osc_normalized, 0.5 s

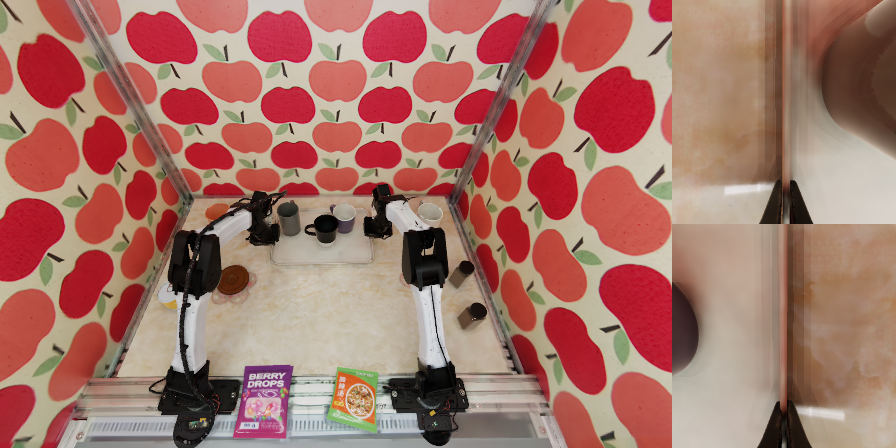R 521 -197 17, 22 19 -96, 1 -98 -19, 6. L 490 176 17, 24 -15 -96, 1 -99 16, 6. Camera -126 -50 868, 64 -1 -77, -1 -100 1

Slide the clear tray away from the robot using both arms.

[-0.003, 0.008, -0.043, 0.001, -0.002, 0.009, 1.00, 0.001, 0.002, -0.048, -0.004, 0.002, 0.005, 1.00]
